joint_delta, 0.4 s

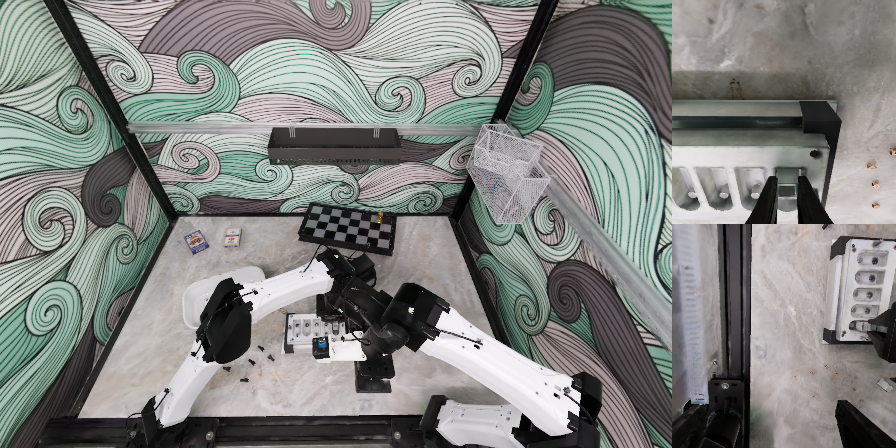R joints 56 67 72 -83 -8 -37, 94 -119 218, 0 25 -97, 100 6 2, 90. L joints -55 135 121 -77 -1 -58, 258 -72 77, 1 1 -100, 4 -100 -1, 14. Camera -123 -65 854, 69 -1 -72, 0 -100 1

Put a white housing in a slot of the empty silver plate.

R500500500500500500501 L499505509492497499515
